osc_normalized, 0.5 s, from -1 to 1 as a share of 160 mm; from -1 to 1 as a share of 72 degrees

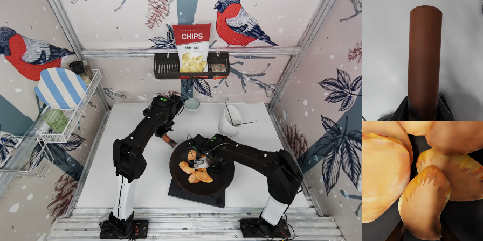R 244 -106 86, 12 -18 -98, 99 -1 12, 39. L 391 162 182, 20 29 -94, 80 -60 -2, 31. Camera -119 51 884, 64 0 -77, -1 -100 -1

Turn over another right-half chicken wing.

[-0.001, 0.010, 0.001, 0.000, -0.001, 0.006, -0.21, 0.000, 0.000, 0.000, 0.000, 0.000, 0.000, 0.45]
